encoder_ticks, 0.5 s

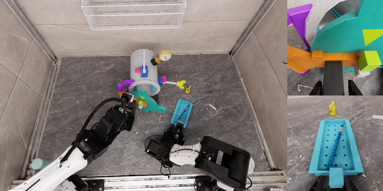R joints 63 109 38 -12 67 84, 257 -146 18, 83 -39 -39, -43 -90 -2, 33. L joints -42 68 45 -10 -13 -7, 298 77 200, 75 -40 -53, -47 -88 0, 34. Camera 33 30 838, 45 -2 -89, -4 -100 0
2764,3289,2476,1911,2809,3009,33,1569,2819,2559,1936,1895,1967,34

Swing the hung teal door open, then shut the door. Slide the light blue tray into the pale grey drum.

2755,3290,2457,1958,2829,2968,32,1582,2837,2562,1969,1906,1975,35
